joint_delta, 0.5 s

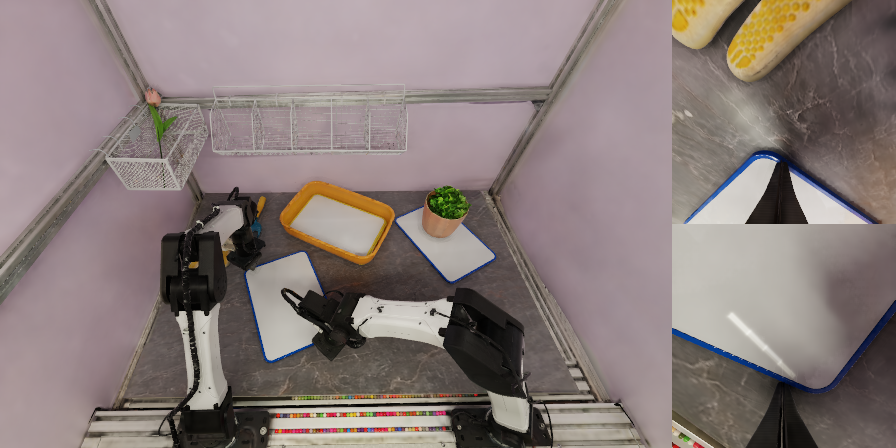R joints 63 119 79 -38 0 15, 190 72 14, 9 18 -98, 74 -67 -5, 0. L joints 0 131 101 -64 -3 -61, 419 319 20, -7 5 -100, 88 -48 -8, 0. Camera -45 56 793, 63 -1 -77, -1 -100 0

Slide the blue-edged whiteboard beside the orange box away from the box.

R500505508486499500500 L490514511553524489500
